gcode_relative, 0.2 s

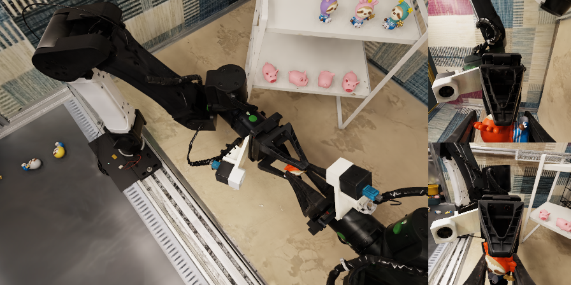R 188 -53 254, 2 99 -11, 100 -2 1, 29. L 188 -47 254, -3 -99 11, 0 -11 -99, 50. Camera -22 -80 700, 27 33 -91, 78 -63 0

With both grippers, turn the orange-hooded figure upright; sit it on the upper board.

T1 G91 G1 X0.0 Y0.0 Z0.0 A0.0 B-0.3 C-0.2 S25.2
T2 G91 G1 X0.8 Y0.0 Z0.0 A0.0 B0.3 C0.1 S49.2
